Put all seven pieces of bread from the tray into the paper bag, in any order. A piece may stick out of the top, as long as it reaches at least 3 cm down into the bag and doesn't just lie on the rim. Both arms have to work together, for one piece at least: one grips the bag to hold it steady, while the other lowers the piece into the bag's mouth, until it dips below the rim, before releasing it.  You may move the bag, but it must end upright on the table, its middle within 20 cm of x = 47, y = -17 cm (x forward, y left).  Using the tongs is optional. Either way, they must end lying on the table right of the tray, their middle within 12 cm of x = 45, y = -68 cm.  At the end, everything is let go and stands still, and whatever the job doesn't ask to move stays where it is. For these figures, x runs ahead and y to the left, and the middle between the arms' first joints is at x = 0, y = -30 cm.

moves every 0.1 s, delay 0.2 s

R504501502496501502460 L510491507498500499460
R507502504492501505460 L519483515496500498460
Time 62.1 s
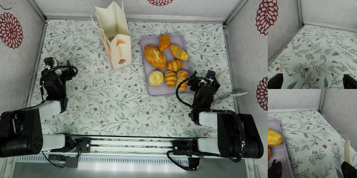C573 R593697330537529588593491464093 L406692342474532591596500527092

R510500507489502507471 L526473521496499498460
R510500505488502508491 L527466521496497498475
R508506501485502509495 L524471514493495497485
R507512496483502509500 L522476509491494497500
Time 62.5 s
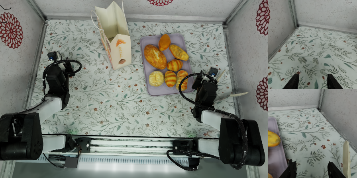C573 R596695332537535586593492463047 L413686347477534591597499524038

R507512493482502510500 L522477505490494498500
R506509492483502510500 L523476502490494498500
R506507491483502510500 L522474500491494499500
R505506489484502510500 L522472498491494499500
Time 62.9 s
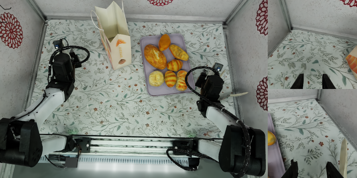C573 R599696332536549579592494462044 L424676352478540589597498525029

R505505487483503510500 L522470495492493499500
R505505485484503510500 L522471494492493499500
R504503484484503509500 L522474492491493500500
R504503483484503509500 L522478491490494501500
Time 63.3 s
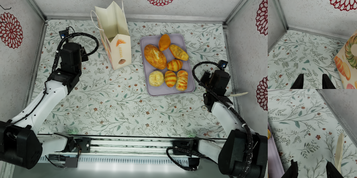C573 R602696330532565569592496460044 L436663353478545587597497526029

R503502482484503509500 L522481490489494501500
R503501481485503510500 L522482489490494502500
R502502480484503510500 L521481488490493502500
R502503478483503510500 L521480488491493503500
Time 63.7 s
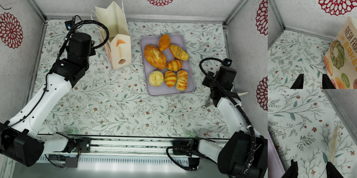C573 R604695327529576559591498458044 L446653353479550584596496527029

R501503478483503510500 L522481487491493503500
R501505476482503510500 L522482486492493504500
R500507475482503510500 L522484486492493504500
R499506474482503510500 L524488485492493505500
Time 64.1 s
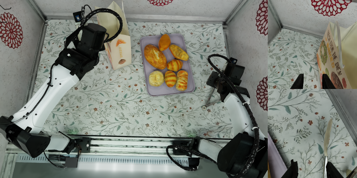C573 R606694323524584548590500456044 L458643351479555581596496528029

R498505474482503510500 L523492485493493506500
R498504475483503509500 L521497485493493506500
R497504478486502508500 L512500486494493506500
R497503479487502508500 L499505496495493506500
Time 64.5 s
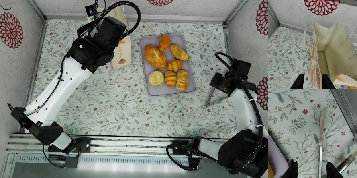C573 R607693318518591536588501453044 L471637348478558579596496529029

R497501480488502507500 L489507503496494507500
R497500483489502506500 L487508509497495507500
R497500484490501506500 L488507511498495506500
R497501484490501505500 L488505511499496505500
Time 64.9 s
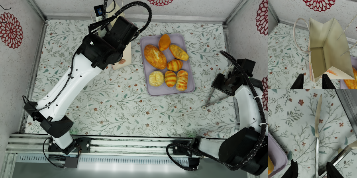C573 R607692315514595529587502451044 L474638348476560576595498531029

R497502485491501505500 L490504510499497505500
R497501486491501505500 L491503509500498505500
R497501487492501505500 L492503511500498505500
R497501488492501504500 L493503511500498504500
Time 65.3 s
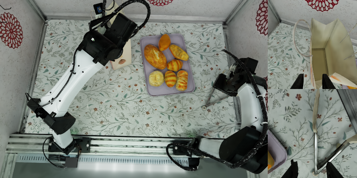C573 R607692313511596524587502450044 L472639351474561575594499533029

R497502489493500503500 L494503509500498504500
R496502490494500503500 L495502506500499504500
R497503491495500503500 L496500504500499503500
R497502492496500502500 L496500504500499503500
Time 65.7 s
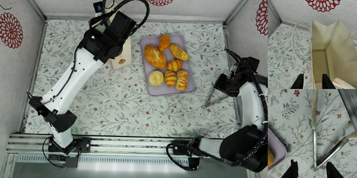C573 R607691311510597521586503449044 L471640353473561575594500534029

R498502493496500502500 L495500503500499503500
R498502493496500502500 L495501502500499503500
R498502494496500502500 L496501502500499503500
R499501496 L497501501
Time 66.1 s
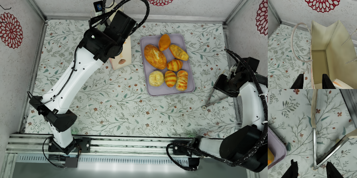C573 R606691310509598520586503449044 L471640353473560575594501533029

R499501498 L498501501
hold
hold
hold
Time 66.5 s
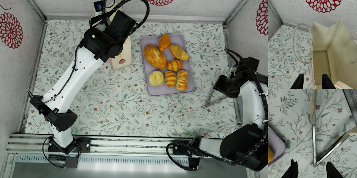C573 R606692309507598517586503449044 L471640354471560575594503534029

hold
hold
R503515504500499499500 L498507504
R505529507 L496514509
R507539509500498499500 L495520512
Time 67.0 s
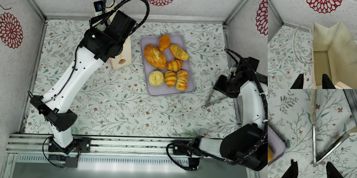C573 R606692309507598517586503449044 L470640354471559575594503534029

R506534506 L497515509
R506528508502499498500 L500508508501500498500
R505523509504499498500 L502505507502501497500
R504523508503500498500 L502507506501501497500
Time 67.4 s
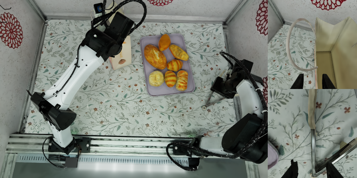C573 R607702311506599515587502450044 L468646358468560574593506536029

R503522505 L501510506
R503518505 L501509504
R502515504 L502508504
R502514502 L503509503
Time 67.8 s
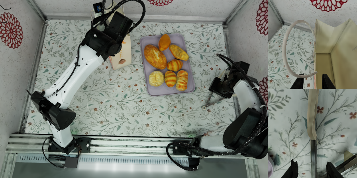C573 R608708313507598516587502451044 L467648360468559574593504537029

R501514501 L503508502
R501515500 L504509502499502498500
R501515500 L503508502499502498500
R501512499 L504506501499502498500
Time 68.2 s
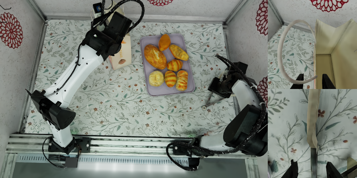C573 R609711314507598517587502451044 L467649361467559574593505537029

R500508498 L504506500499502498500
R500506498 L504506499499502498500
R500505497 L504506499498502498500
R500506497 L504505499498502498500
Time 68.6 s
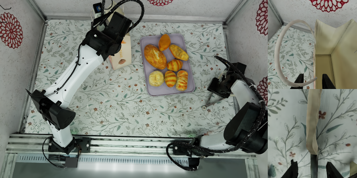C573 R609712315507598518587502451044 L467650361468558575593504537029

R499506496 L503503499499502498500
R500505497 L502502499
R500503498 L502501499
L501497499
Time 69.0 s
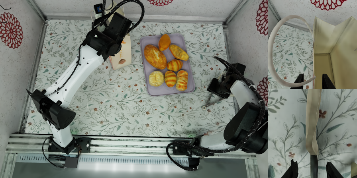C573 R609713314507598517587502451044 L468651361469559574593504536029

L500496499
L499495499
L499496499
L499496499
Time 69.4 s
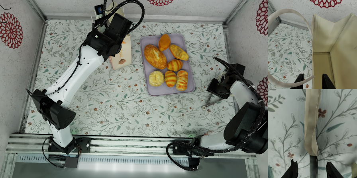C573 R609714314508598518587502451044 L468652361470560574594504535029

L499496499
L499496499
L499497499
L499497499
hold
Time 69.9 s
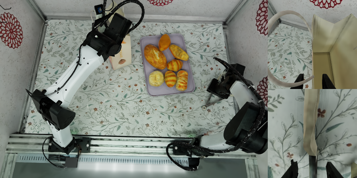C573 R609714314508598517587502451044 L468651361470560574594503535029

hold
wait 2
R500499500500500500495 L500501500500500500495
R500499500500500500495 L500501500500500500495
R500499500500500500490 L500501500500500500490
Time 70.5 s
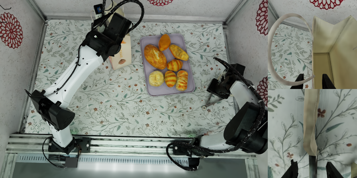C573 R609714314508598517587502451043 L468651361470560574594503535028

R500499500500500500490 L500500500500500500490
R500499500500500500490 L500500500500500500490
R500499500500500500490 L500500500500500500492
R500499500500500500490 L500500500500500500493
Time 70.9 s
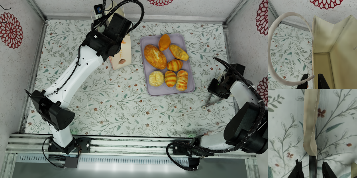C573 R609714314508598517587502451028 L468651361470560574594503535014

R500499500500500500490 L500500500500500500495
R500499500500500500490 L500500500500500500495
R500500500500500500492
R500500500500500500494
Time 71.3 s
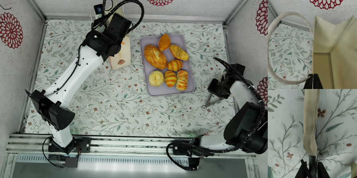C573 R609714314508598517587502451012 L468651361470560574594503535002

R500499500500500501495
R500499500500500500495
R500500500500499500495 L500500500500500500505
R500499500500499500505
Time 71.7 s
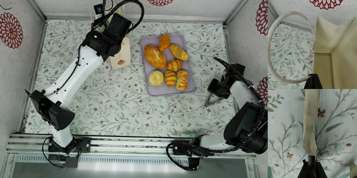C573 R609714314508598517587501451011 L468651361470560574594503535002

R500500500
hold
hold
R498491502 L498491499500501500500
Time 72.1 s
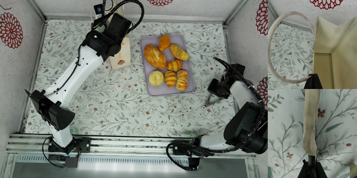C573 R609714314508598517587501451011 L468651361470560574594503535002

R497482504500497501500 L497482498500503500500
R493477515500491500500 L492477494500508500500
R490474526502486500500 L488473489500513499500
R485482532503481500500 L483478485501519499500
R481494531501479501500 L484485485502523499500
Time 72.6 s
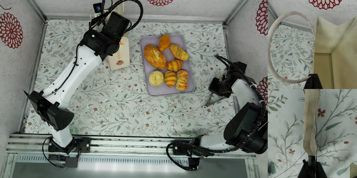C573 R609710315507598516589501454011 L466649360472561575595505532002

R480503527498478501500 L488493489502527499500
R480503528498477501500 L495495494502530498500
R481500530500477501500 L499495496503531498500
R481498530501477501500 L500494496503532498500
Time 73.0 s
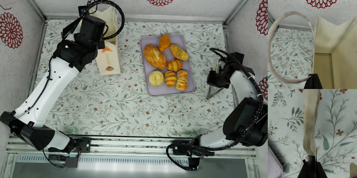C573 R604707325504598517597501475011 L455645352489562577599505511002

R481499528501477501500 L502493495504533497500
R480500527501477501500 L502491494504533497500
R483507521501481501500 L504492493504534497500
R487513515501486501500 L505492493504534497500
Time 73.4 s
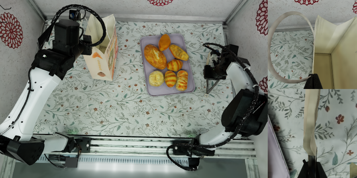C573 R599707334500598518600501496011 L449646348509563577599503485002

R492517509501491501500 L507493494504532498500
R495518509502495501500 L509494493504530498500
R496516508502497501500 L511499493503525498500
R496515506502498501500 L511505493502521498500
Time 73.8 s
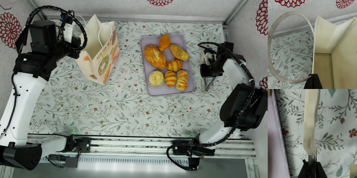C573 R597710337498599517600501507011 L445644346529562573592503461002

R496512505 L512509495501515498500
R496508505 L511510498501510498500
R496506505 L510507500502507497500
R495506505 L508500503504505497500
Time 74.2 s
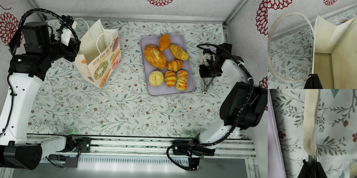C573 R597713337498598517600501507011 L445648344538563568586502449002

R495506504 L508498504504504497500
R495506504 L507500505504504497500
R496506503 L507503505503503497500
R497504502 L506504505503503498500
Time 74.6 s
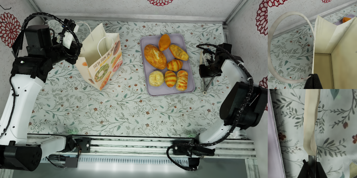C573 R597713338497598518600501508011 L446650343540562568585502448002

L506503505502503498500
L506502504501503498500
L506502504501503498500
L506502504501503498500
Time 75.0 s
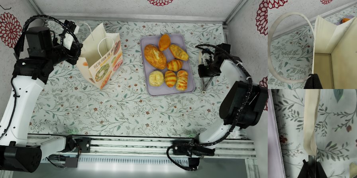C573 R596714338497598519600502508011 L446651343540561569585503448002

L505502504501503498500
L505501503500503498500
L505501503500502498500
L504501503
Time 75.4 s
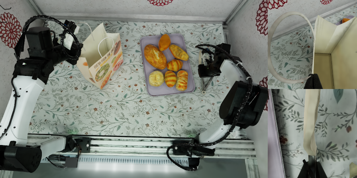C573 R596714339497598519600502509011 L447651343541560568585503447002

L503501504
L502501503
L501500502
hold
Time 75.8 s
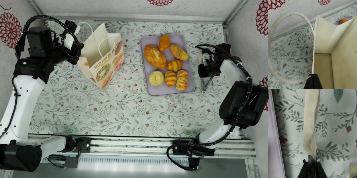C573 R596714339497598519600502509011 L447651344542560568584502446002

hold
R498501498499500500534
R497500498499500500534
R496499499499500500519
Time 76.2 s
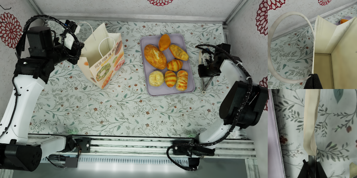C573 R596714338497598519600502509024 L447651344543560568584502446002

R497497501
R499474500
R500451500
R495436511502502500500
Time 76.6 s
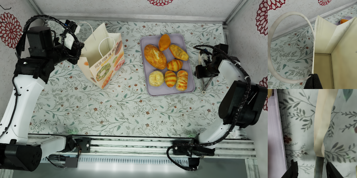C573 R594715338496598517599502510044 L447651344543560568584502446002

R488428522505503500500
R477444526506505500500
R471465524504506501500
R470483523502508501500
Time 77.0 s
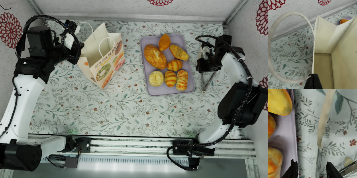C573 R591702343496598519599502511044 L447651344543560568584502446002

R484492517500508501500
R486494521502509501500
R484490524503509500500
R478487533506509500500
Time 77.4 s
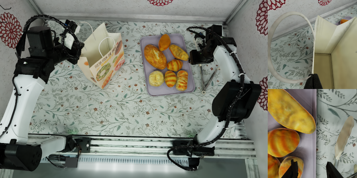C573 R581698350494598520599504510044 L447651344543560568584502446002

R482487526505507500500
R481488524505508500500
R482488525506509500500
R477487532507510500500
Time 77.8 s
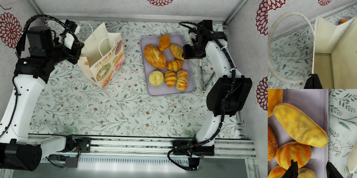C573 R572698358493597523600506507044 L447651344543560568584502446002

R484488525506508499500
R482486525507508499500
R482484525508509499500
R479482529509510499500
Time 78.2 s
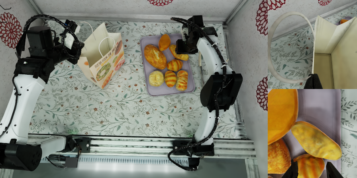C573 R563698365492596526600507504044 L447651344543560568584502446002

R483483525508509499500
R486484520507508500500
R491485517506509500500
R493485517507509499500
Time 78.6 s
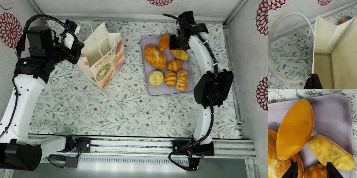C573 R555696372492595531600508500044 L447651344543560568584502446002

R494485517507508499500
R494485514507507499500
R497485514507506499500
R499485514506506499500
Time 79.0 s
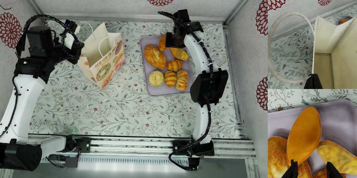C573 R550696375493594534600509497044 L447651344543560568584502446002

R500484515507506499500
R499484515507506499500
R499485512506505499500
R501485512506505499500
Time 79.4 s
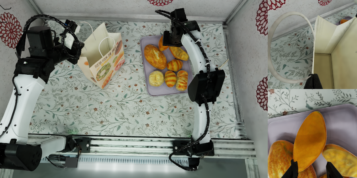C573 R548695377493593536599509495044 L447651344543560568584502446002

R504486510505505499500
R506486508505505498500
R507486509505505498500
R507486509505504498500
